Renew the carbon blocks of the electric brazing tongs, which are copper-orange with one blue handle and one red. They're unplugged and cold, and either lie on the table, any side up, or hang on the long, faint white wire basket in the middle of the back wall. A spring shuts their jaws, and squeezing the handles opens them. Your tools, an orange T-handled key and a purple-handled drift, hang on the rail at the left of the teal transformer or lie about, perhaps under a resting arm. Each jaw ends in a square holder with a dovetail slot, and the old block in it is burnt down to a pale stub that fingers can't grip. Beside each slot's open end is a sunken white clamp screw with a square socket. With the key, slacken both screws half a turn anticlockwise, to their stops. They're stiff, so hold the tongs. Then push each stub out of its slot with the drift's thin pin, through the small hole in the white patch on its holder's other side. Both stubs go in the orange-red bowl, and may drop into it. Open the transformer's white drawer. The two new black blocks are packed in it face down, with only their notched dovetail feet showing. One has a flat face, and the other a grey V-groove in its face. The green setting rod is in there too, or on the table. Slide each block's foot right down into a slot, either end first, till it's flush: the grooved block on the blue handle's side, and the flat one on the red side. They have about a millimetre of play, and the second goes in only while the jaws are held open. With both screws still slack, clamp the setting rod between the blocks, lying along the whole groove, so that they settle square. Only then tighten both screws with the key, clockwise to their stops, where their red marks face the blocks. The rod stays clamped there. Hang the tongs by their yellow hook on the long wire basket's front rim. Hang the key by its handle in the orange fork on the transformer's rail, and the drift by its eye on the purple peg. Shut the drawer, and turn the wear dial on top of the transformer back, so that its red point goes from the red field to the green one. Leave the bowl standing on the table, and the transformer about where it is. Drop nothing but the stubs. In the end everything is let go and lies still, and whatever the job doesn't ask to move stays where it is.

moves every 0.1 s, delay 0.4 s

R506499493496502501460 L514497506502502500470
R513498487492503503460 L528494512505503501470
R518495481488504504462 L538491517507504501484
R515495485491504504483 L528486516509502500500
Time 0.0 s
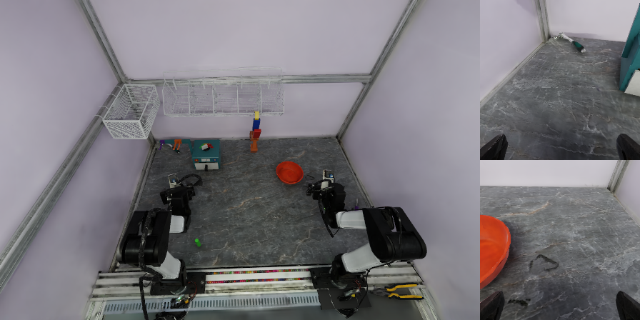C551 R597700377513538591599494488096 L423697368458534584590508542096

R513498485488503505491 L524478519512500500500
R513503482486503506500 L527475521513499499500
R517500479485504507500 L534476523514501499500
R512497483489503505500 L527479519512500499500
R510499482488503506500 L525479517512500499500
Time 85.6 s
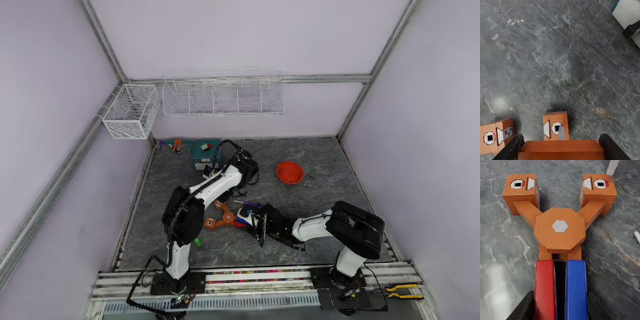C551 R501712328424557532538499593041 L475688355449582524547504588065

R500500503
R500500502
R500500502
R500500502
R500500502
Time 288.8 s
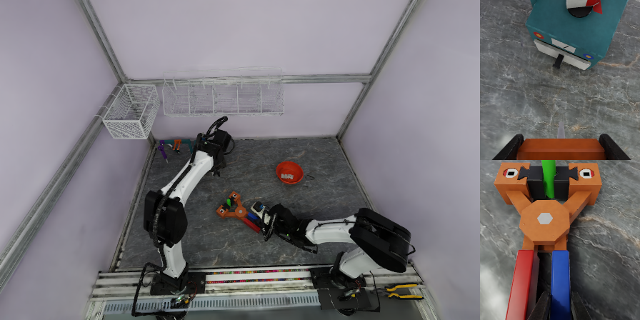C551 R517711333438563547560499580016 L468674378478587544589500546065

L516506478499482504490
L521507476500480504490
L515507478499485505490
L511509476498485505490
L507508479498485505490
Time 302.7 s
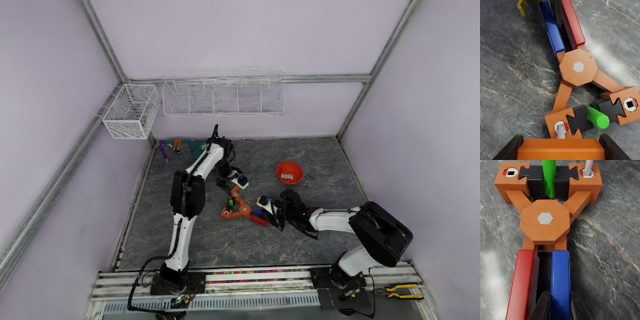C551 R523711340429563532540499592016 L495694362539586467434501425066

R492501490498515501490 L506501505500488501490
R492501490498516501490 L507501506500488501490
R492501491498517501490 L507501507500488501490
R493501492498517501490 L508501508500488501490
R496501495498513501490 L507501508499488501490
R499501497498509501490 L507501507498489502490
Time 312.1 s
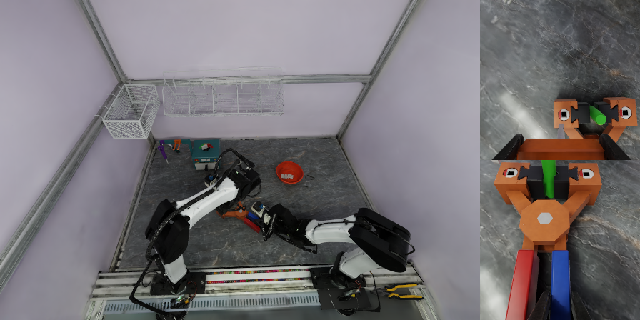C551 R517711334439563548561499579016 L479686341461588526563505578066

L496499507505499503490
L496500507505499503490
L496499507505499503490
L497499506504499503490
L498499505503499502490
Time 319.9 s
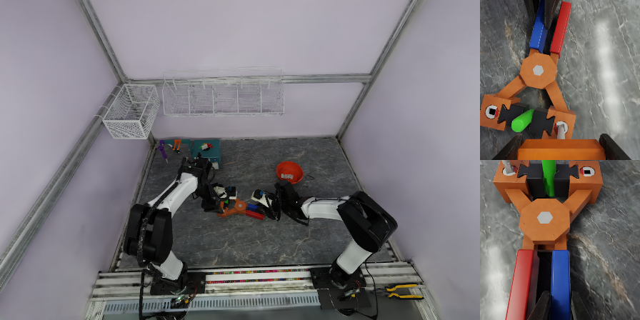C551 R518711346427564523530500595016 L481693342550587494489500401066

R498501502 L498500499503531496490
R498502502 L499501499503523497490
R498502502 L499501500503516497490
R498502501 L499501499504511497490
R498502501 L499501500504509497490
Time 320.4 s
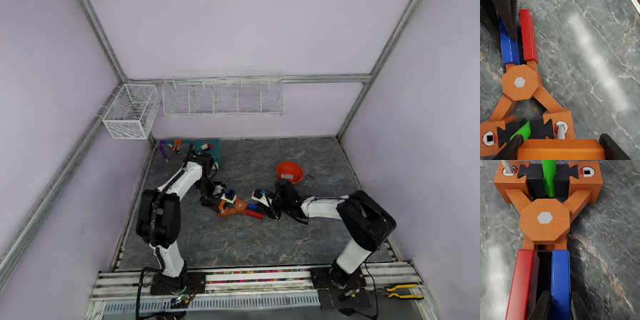C551 R518711347426564522530501596016 L481693342546586476455499410066

R499502501 L500501499503508497490
R499502501 L500501499503508498490
R499502501 L500501499503507498490
R499502501 L501501500502506498490
R499501501 L500501500502505498490
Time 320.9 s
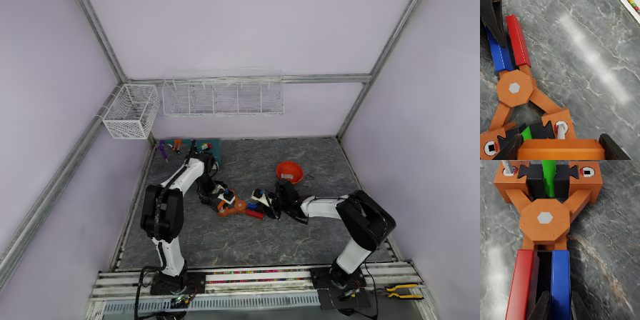C551 R518711347426564522530501595016 L481693342544585472446500416066

L501501500502504498490
R499502500 L501501500502504498490
R499502500 L501501500502504498490
L501501500502503498490
L501500500501497499490
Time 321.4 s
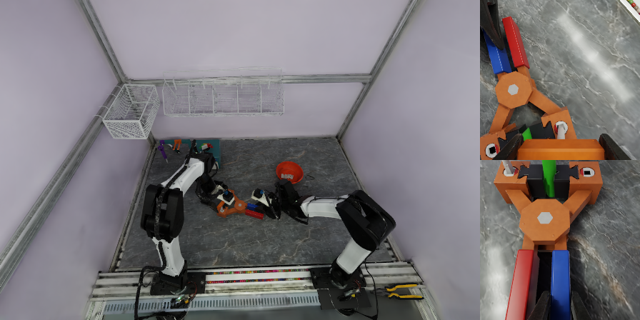C551 R518711347426564522530501595016 L480693342544585471444501417066

R500501500 L501500501501491499490
L502500501501485499490
L502499502500479500490
L503499503499474501490
R500502499 L503498505497469501490
R500502499 L503498506496470501490
L503497506495471501490
L503494506494475501490
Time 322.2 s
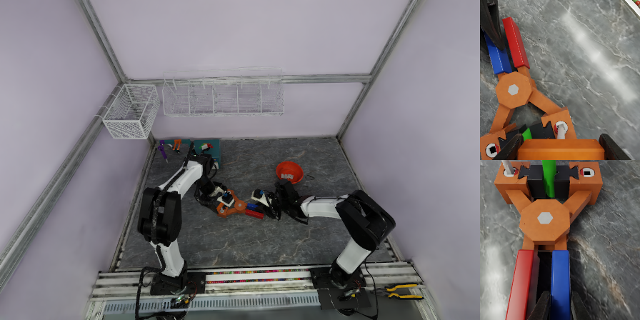C551 R518711347426563523528499596016 L480693341546586475446505416066

L503491506495479501490
L502490506495481501490
L502487506495482500490
L502484505495482500490
L502481506495482500490
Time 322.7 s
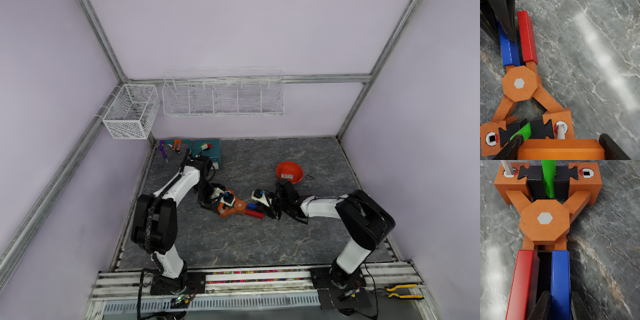C551 R518711347426563522528499596016 L480693341548586483458506409066

L502482505495482500490
R500502498 L502483505495483500490
R501502499 L503484505495483500490
R501502499 L503484505495483500490
R501502499 L503484505495483500490
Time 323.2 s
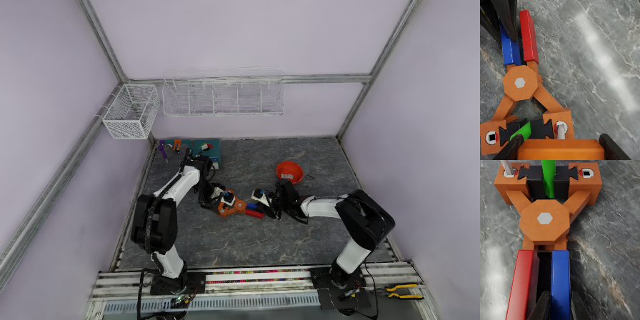C551 R518711347425563522529500596016 L480693341548586483459505409066

R501502499 L503484505495483500490
R501502499 L503485504496483500490
R501502499 L503487504496485499490
R502502499 L503489503497486499490
R502502499 L503496504496488499490
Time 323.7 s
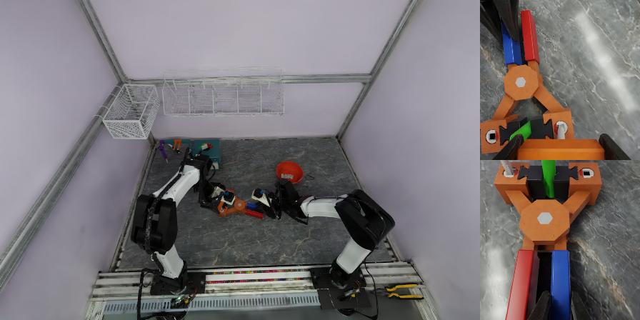C551 R518711347425562522529501596016 L480692342548586484460505409066

R502502499 L502507502493490500490
R502501499 L501510502493492501490
R502501499 L501510502494494501490
R502501499 L501509502496496501490
R502501499 L500506501498497500490
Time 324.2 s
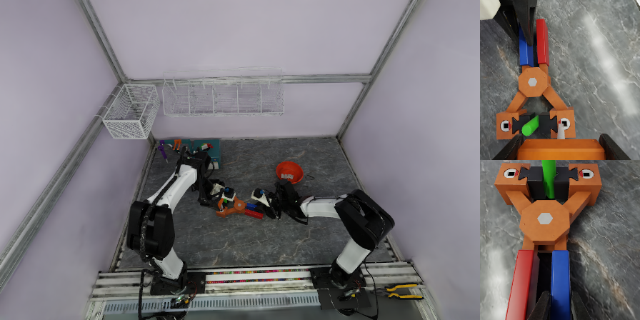C551 R517711347425562522529502596016 L481686342550586489467507406066

R502501499 L500503500
R502501499 L500502499
R502501499 L500501499
R502501499
R502501499
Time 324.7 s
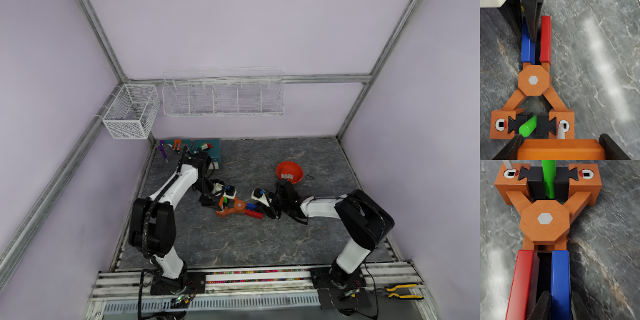C551 R517711347425562522529502596016 L481688343550586488474502404066

R502501499501500498514 L497491501500498500490
R502501499501500498507 L494481504500495500490
R503497499501500499506 L486478511500488500490
R498485501502499502500 L481475518501482500490
R500477500 L477478520501477499490
R501468499 L476478521502475499490
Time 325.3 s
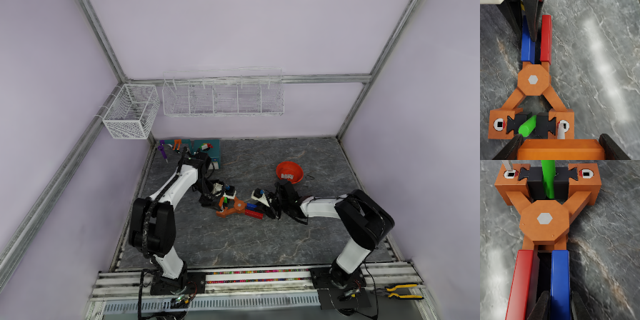C551 R518712347426564522530501595021 L480688343550585488475501403066

R507461500501502502500 L477478523503474499490
R510454504502505503500 L477478526504474499490
R518452507502511503500 L477479527504474500490
R524453509502516502500 L476479529504473500490
R530456508501521501500 L476477530505473500490
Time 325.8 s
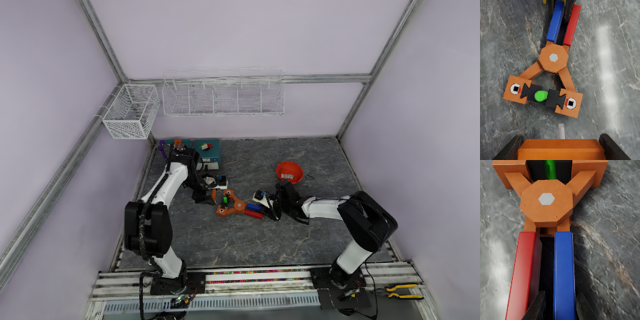C551 R521713345430569521531503595023 L471684348552585498500498400066

R534462506499523500500 L474476531506473501490
R536465504498523499500 L472476532507473502490
R537467505498524499500 L471476533507472503490
R537467505498524499500 L469476533507472504490
R537465505498524499500 L468475534507471504490
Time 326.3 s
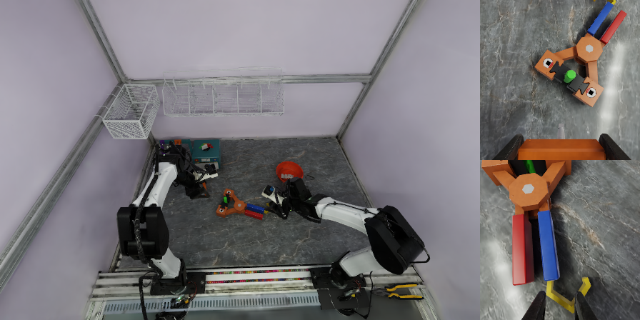C551 R533704344440574529548504588023 L462681355551585513533495406066

R537463507499524499500 L467474534507471505490
R536459509500524499500 L467474534507471505490
R535458510501524499500 L466475535507470505490
R536459509502524498500 L465476535506470505490
R537461508502524498500 L464478536506470505490
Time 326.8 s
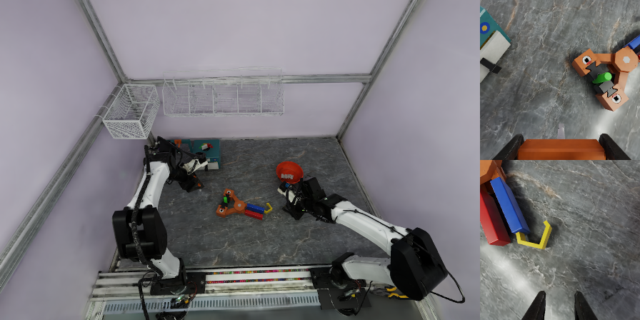C551 R551700342460584536573505569023 L453678363545585528562494422066

R537461507502524498500 L463479536506470505490
R538461507502524498500 L463481536505469505490
R538461507502524498500 L462481536505469505490
R524467508504517500500 L461479537506469505490
R510472509507509502500 L460478536506468505490
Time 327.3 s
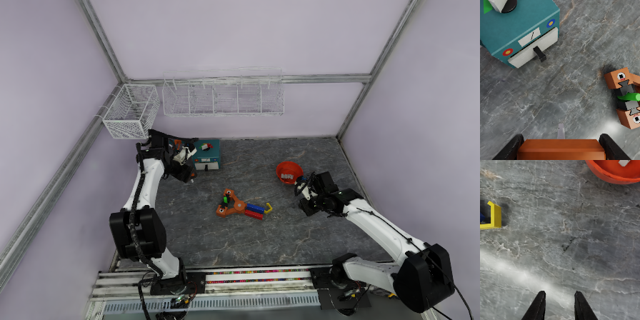C551 R568693342481591538590501543023 L443672371532586541584495446066

R498478510508503503500 L461477535506469505490
R495478513510501504500 L462478534506470505490
R493477516511501504500 L470481526506477506490
R493477517512501505500 L475485524505483506490
R493478516511500505500 L480487523505487506490
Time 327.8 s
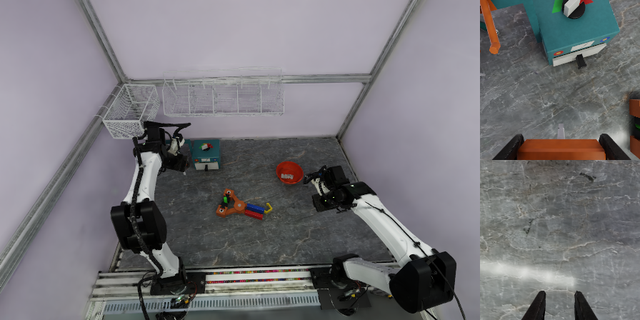C551 R581689341497594533598496521023 L433670380516587547597495477066

R494483513509500504500 L482486526505489506490
R495490509505499503500 L485487519505492506490
R496497504 L488487517505494506490
R497500501 L490487515505496505490
L491486518505497506490
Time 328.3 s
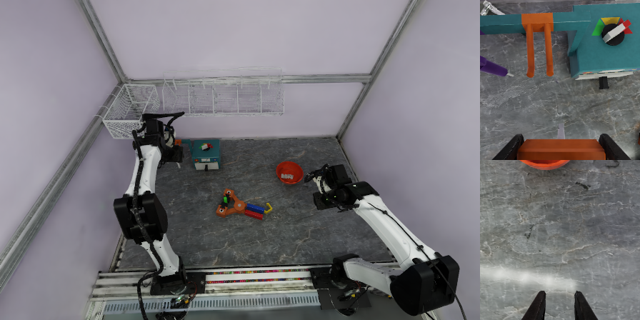C551 R580685343496592539598496519023 L427668388504587550600496498066

L491487519505497506490
L492488518505497506490
L492488517505497506490
L493488514505497506490
L492487512505497506490
